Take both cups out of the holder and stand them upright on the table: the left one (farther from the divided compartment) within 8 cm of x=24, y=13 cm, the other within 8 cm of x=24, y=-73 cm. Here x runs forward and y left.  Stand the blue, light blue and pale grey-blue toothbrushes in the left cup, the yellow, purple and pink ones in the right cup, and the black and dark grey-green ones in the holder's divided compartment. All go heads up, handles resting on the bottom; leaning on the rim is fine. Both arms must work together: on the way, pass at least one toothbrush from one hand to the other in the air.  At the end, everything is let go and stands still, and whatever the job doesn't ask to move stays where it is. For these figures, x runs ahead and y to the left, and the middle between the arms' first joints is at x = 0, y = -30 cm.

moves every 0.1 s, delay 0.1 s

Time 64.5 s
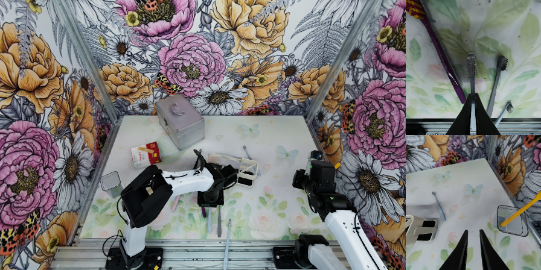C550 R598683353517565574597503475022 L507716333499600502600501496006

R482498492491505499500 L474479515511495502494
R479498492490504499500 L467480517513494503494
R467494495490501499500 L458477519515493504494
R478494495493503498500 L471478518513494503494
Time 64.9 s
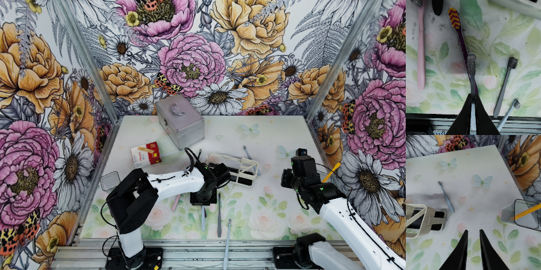C550 R586685353514573567598500479022 L499711334497600509600503500006

R480496494492504498500 L471478520514495503494
R477496493491503498500 L467479519514495504494
R467494495490500498500 L459477519515494504494
R478495495493502498500 L470479518513495503494
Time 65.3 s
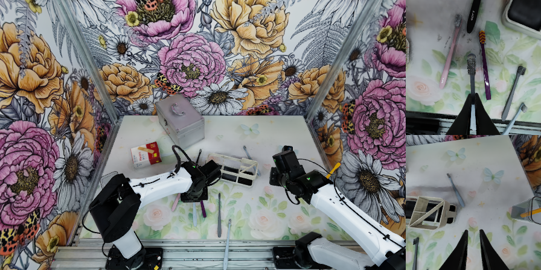C550 R575685353511579560599499484022 L490706338495598519600504507006

R480496494493502497500 L470478519514496504494
R477496494491501497500 L467479518514496505494
R467494496490499497500 L459477519515494505494
R477495495493500497500 L469479517513496504494
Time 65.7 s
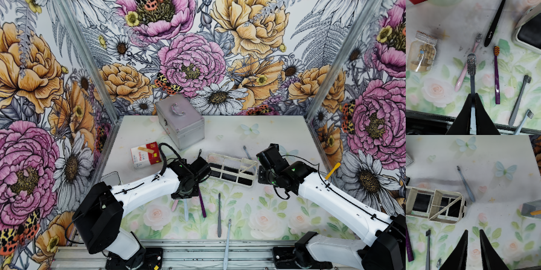C550 R564685353509584553599497488022 L480700341492596528599505512006

R477496493492500497500 L469478518514496504494
R474497491490499497500 L466478518514496505494
R464496494488497498500 L458475520516494505494
R475498493490498498500 L469478517514496504494
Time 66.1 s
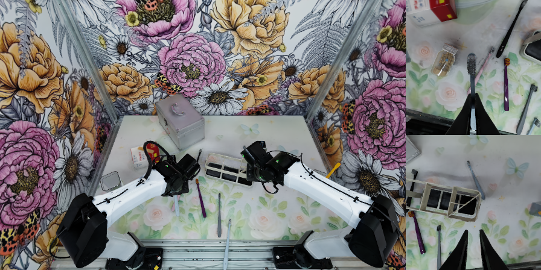C550 R553684354507588547600496492022 L470696344488592536598506518006

R476500491490498498500 L470478518514496505494
R473502489489498497500 L468477519514496505494
R463502491487496498500 L460474521516494505494
R475502491490498497500 L470477518514496504494
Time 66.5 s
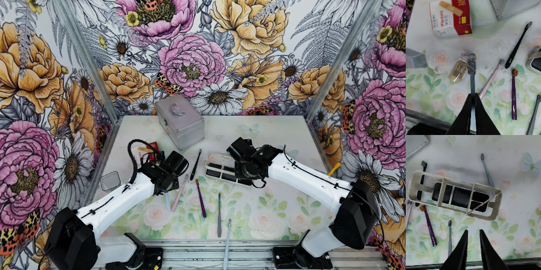C550 R541685355505592540600496497022 L460691348484588544597506524006

R479505490489498497500 L471476518515497505494
R476508489489497497500 L468476519515497505494
R467511490487495497500 L460472521517494505494
R477509489490496497500 L471475518515496505494
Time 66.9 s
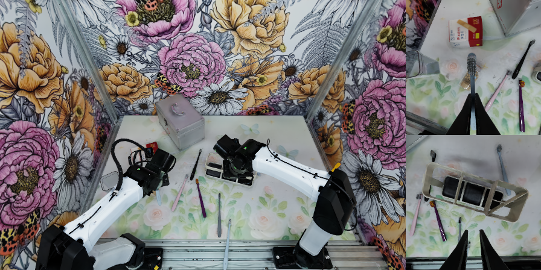C550 R531688355502595531600497502022 L450686351480583552596506529006

R478510489489497497500 L472474519515497505494
R476510489489496497500 L469474520515496505494
R466514491488495497500 L460470521517494505494
R477513489489496496500 L472473518515497504494
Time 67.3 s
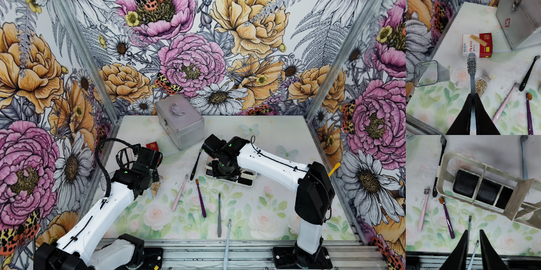C550 R520692356500597523600499507022 L440681354474577558594506535006

R479513487489496495500 L474473519515498504494
R479511488488496495500 L473473520515498504494
R474512490488495496500 L469471520516497503494
R479513487489495495500 L475472518515498503494
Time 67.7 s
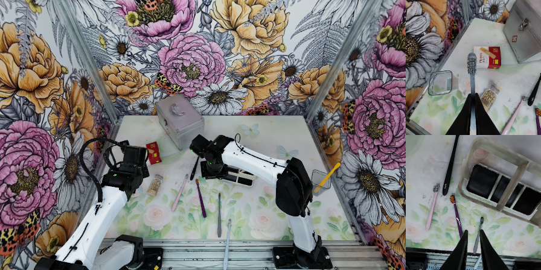C550 R509697356498599515599501511022 L430677357468570563591505540006

R487512484489495494500 L481473518515500503494
R491507485491495494500 L485475517514500502494
R493505487492496495500 L485476515513500502494
R496505487492496494500 L487476514512500502494
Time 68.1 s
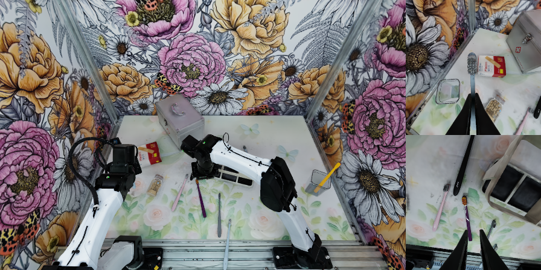C550 R501701356496600507599503515022 L423673360465564568590504543006

R498505487493497494500 L489477513511500502494
R499505487493497494500 L491479512511500502494
R500505486494497493500 L491479512511499502494
R500504487494497494500 L491479511511499502494
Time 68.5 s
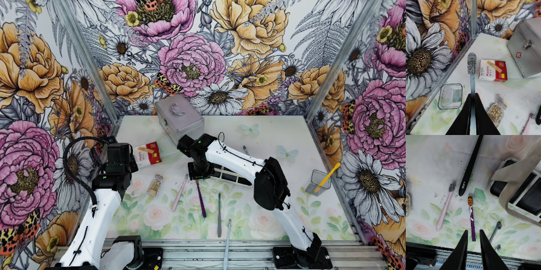C550 R498702356496600504599503516022 L420672361464562570590503544006

R500505487494497494500 L490479511510499502494
R503504487495497494500 L492481510509499502494
R506503487495498493500 L494483509509500501494
R508501487496498493500 L497483509508500501494
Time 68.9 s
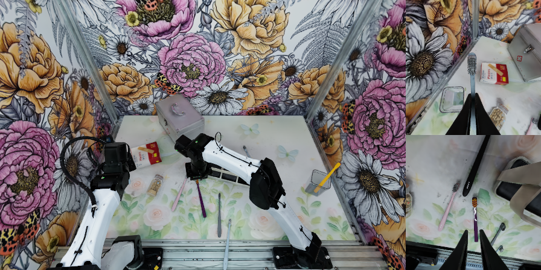C550 R495703356496600502598504517022 L418670362463560571589502545006

R508501488497498494500 L497484508508500501494
R508501488497498494500 L497484508507500501494
R508501488497498494500 L497484508507500501494
R508501489497499494500 L497486507507500501494
